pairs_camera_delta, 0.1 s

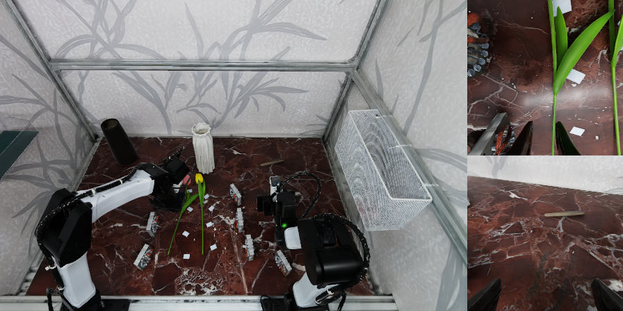R 149 145 924, -9 -42 90, 99 -14 3, 94. L -221 198 882, 0 58 82, 99 12 -8, 24. Camera 867, 1 -64 -76

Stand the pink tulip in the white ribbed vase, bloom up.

R: position x=+0 y=+0 z=+0 | L: position x=+5 y=+12 z=-2 rotation rx=-3.9 ry=-0.5 rz=+0.3 grip=-1
